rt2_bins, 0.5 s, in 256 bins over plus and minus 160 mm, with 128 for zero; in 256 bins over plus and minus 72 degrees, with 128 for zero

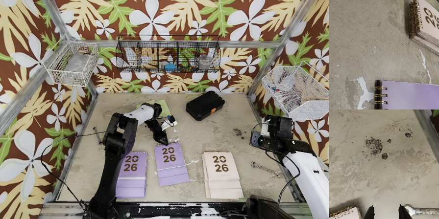R 276 -371 166, 53 -20 -82, -35 -94 0, 29. L 337 51 21, -37 -51 -78, -87 -11 49, 30. Camera -45 62 795, 63 0 -78, 0 -100 0

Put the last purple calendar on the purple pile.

0 128 128 128 128 128 128 178 125 128 128 128 128 128 176
